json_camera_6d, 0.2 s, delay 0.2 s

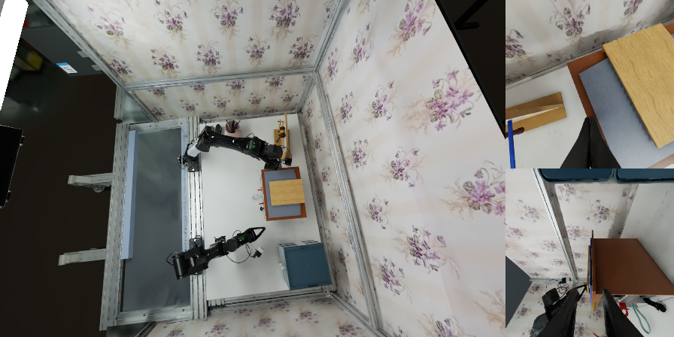R 53 318 1059, 91 -41 10, 1 26 96, 31. L 149 -10 1116, 59 39 71, -30 92 -26, 0. Camera 1279, 0 -27 -96
{"right": {"position": [0.053, 0.318, 1.059], "rotation": [0.424, 0.873, -0.243, 0.008, 0.264, 0.964], "gripper": 0.031}, "left": {"position": [0.149, -0.010, 1.116], "rotation": [0.751, 0.055, -0.659, -0.295, 0.919, -0.260], "gripper": 0.000}}

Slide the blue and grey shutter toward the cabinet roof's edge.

{"right": {"position": [0.053, 0.318, 1.059], "rotation": [0.423, 0.873, -0.245, 0.008, 0.266, 0.964], "gripper": 0.031}, "left": {"position": [0.149, -0.007, 1.134], "rotation": [0.775, 0.070, -0.628, -0.295, 0.919, -0.262], "gripper": 0.000}}
